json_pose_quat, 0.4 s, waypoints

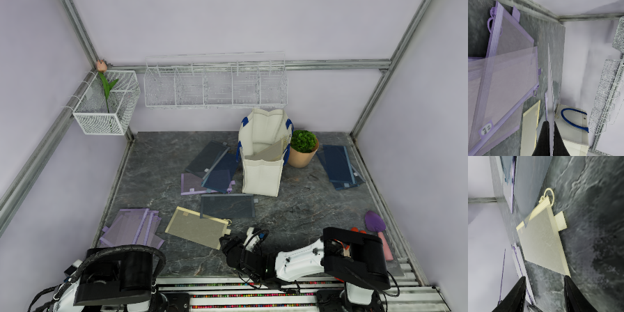R 181 93 51, 64 54 -54, -41 -36 -84, 41. L 142 438 113, 94 -1 -35, 35 -1 94, 2. Camera -109 70 900, 63 -2 -78, -2 -100 0
{"right": {"position": [0.181, 0.093, 0.051], "rotation": [0.434, -0.798, 0.365, -0.203], "gripper": 0.041}, "left": {"position": [0.142, 0.438, 0.113], "rotation": [0.405, 0.585, 0.577, 0.401], "gripper": 0.002}}

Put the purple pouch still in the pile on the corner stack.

{"right": {"gripper": 0.042}, "left": {"position": [0.138, 0.434, 0.099], "rotation": [0.403, 0.585, 0.576, 0.405], "gripper": 0.000}}
